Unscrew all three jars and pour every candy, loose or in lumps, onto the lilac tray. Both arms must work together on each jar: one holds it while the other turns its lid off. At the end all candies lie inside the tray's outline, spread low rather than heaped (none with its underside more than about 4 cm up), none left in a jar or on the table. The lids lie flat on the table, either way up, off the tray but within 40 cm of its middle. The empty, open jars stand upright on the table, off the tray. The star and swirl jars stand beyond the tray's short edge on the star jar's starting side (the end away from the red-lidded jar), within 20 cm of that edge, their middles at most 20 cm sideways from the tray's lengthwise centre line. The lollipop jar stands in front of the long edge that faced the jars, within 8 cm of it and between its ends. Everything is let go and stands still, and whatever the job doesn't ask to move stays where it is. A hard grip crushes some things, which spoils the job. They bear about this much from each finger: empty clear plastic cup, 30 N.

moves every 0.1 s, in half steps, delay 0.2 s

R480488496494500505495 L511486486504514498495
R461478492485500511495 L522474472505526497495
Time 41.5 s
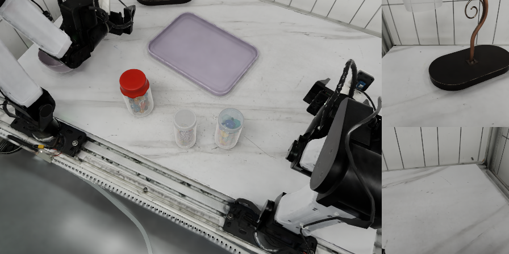C563 R590639344560520578579502439094 L443638417525519595596506473094

R443464487481500516492 L533458456510540498492
R440466484473502519492 L539448451514546496492
R439488478463506524495 L543452449514550498495
R437504470454508528500 L545460446511552499500
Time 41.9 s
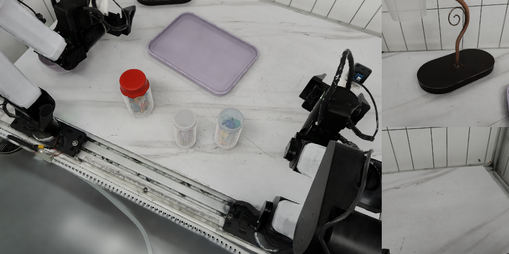C563 R583632343557522579581503441085 L446634413537515592592505462085

R434508462449510528500 L545464446509552500500
R435504455449510528500 L545462446511550499500
R451506457457512522500 L536476455507542501500
R449508453458512519500 L533482456505538502500
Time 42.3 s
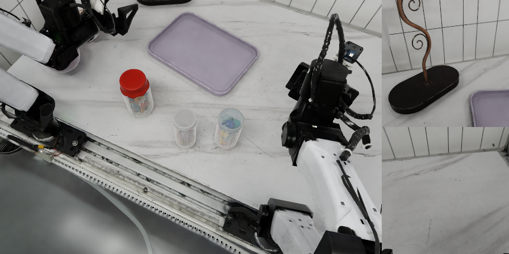C563 R569625343550542576582504443082 L453625406560507579579506439082

R442508452458512519500 L529480458507538501500
R439500458463510519500 L527476459509536500500
R439502458465512519500 L529476458509536500500
R436512453462514518500 L533476456511536499500
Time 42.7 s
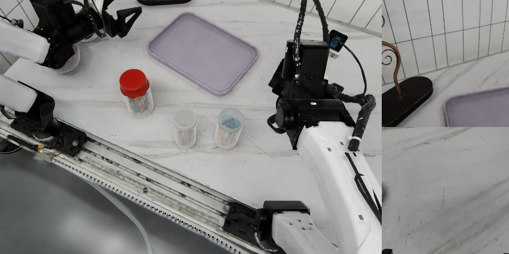C563 R559623340545558568583502444082 L457622400572505569569507427082

R434514453462512518500 L531474457510536498500
R432512454464512517500 L533474456512536497500
R434512453466514518500 L534472455514536496500
R431510455466512518500 L534470455515536495500
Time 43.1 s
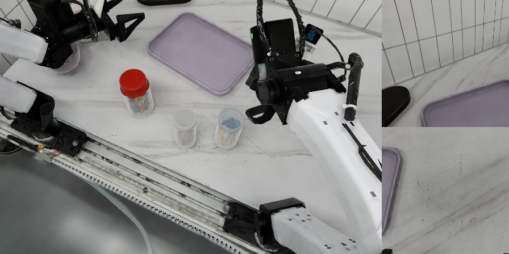C563 R546624337538573557583501444082 L461621394583503555555508417082

R429510456466512518500 L536472455517536494500
R425510458465510520500 L538474454517538494500
R425510458465508520500 L539472451517538494500
R423508457465508520500 L539470451517538494500
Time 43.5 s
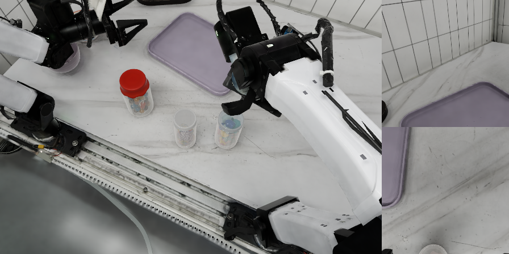C563 R533625334531584544582500442082 L465620388591500541541509409082

R421508457465508519500 L538470449519538493500
R421506457465506519500 L535474453517536494500
R423506457463506519500 L535476453517536494500
R422506455463506519500 L535474451516536492500
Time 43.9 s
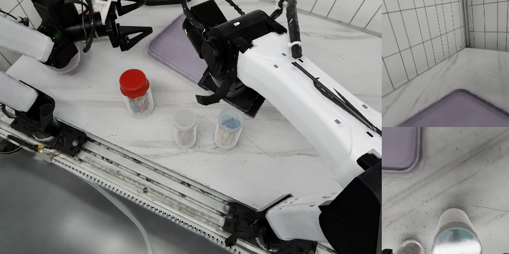C563 R519626331522593531581500442082 L471618381597497524524513404082

R423506457463506519500 L534476454516536492500
R423506457464504517500 L532478454515534493500
R430504458466504516500 L529478458515532493500
R439502460468504512500 L526480461513528494500
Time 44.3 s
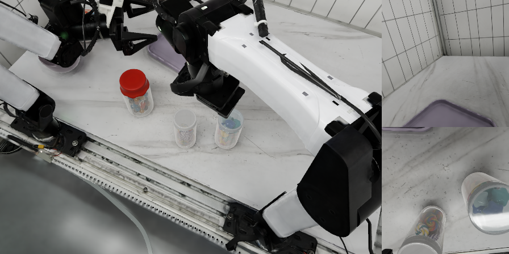C563 R505628328510598517581501441082 L476617374600494507507517402082

R452500463472504511500 L521484468511524495500
R468500469477502506500 L515486475509518496500
R484500474483502501500 L516488477509518496500
R497498479488502497500 L518488476509518496500
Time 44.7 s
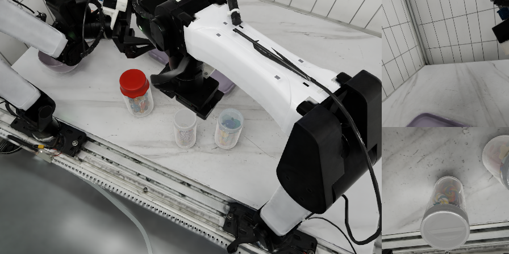C563 R494628325502600505581502441082 L479615369599492492494521402082

R502498481491502495500 L519490478507518497500
R506496484491502495500 L515490480507516497500
R506498484493500494500 L514490483507514497500
R507498486493500494500 L514490483505514497500
